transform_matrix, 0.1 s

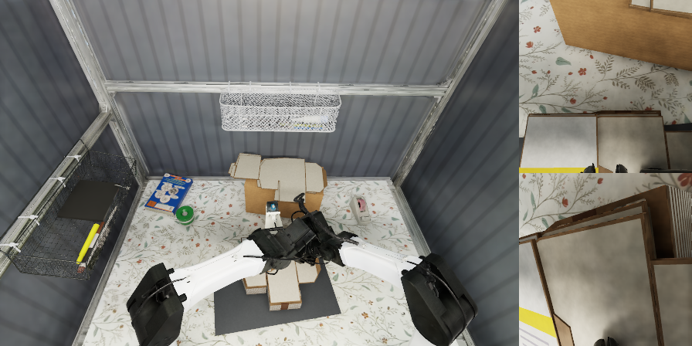R 329 -9 85, 24 58 -78, -10 -78 -61, 0. L 333 43 189, 72 8 -69, 12 -99 1, 11. Camera -84 62 902, 69 3 -72, 4 -100 0
right matrix: 0.965 -0.104 0.243 0.329 -0.230 -0.784 0.577 -0.009 0.130 -0.612 -0.780 0.085; gripper: 0.000
left matrix: 0.689 0.119 0.715 0.333 0.088 -0.993 0.080 0.043 0.720 0.008 -0.694 0.189; gripper: 0.011

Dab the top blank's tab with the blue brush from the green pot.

right matrix: 0.965 -0.124 0.231 0.326 -0.236 -0.795 0.559 -0.011 0.114 -0.594 -0.796 0.078
left matrix: 0.701 0.118 0.703 0.331 0.078 -0.993 0.089 0.037 0.709 -0.008 -0.705 0.181; gripper: 0.000
